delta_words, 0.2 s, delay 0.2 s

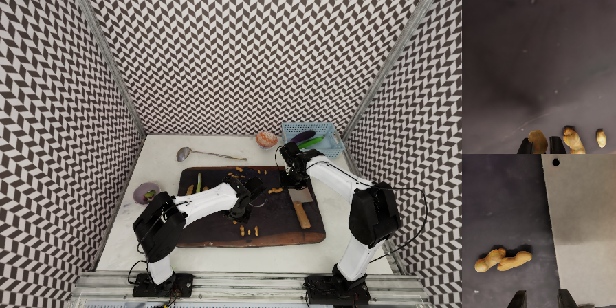R 249 769 454, 1 98 18, 100 -1 -2, 26. L 28 788 324, 1 99 11, 93 3 -35, 13. Camera 865, 1 77 63, 100 -1 0

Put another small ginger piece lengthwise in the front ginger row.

R left 34 down 5 away 60 ccw 1 open 1 L left 5 down 4 near 37 tipaway 5 ccw 21 tipright 2 close 13
